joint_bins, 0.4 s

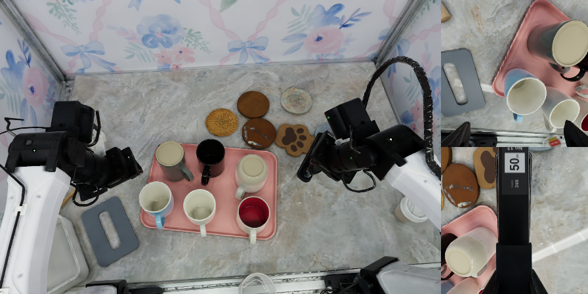R joints 21 77 69 -61 0 59, 278 -200 176, 31 12 -94, -57 -76 -29, 27. L joints -1 78 79 -80 11 -22, 255 269 213, 19 -19 -96, 31 -92 24, 85. Camera -1 58 834, 46 -3 -89, -7 -100 0

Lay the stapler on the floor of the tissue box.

135 148 147 158 84 80 0 94 152 175 148 149 101 234
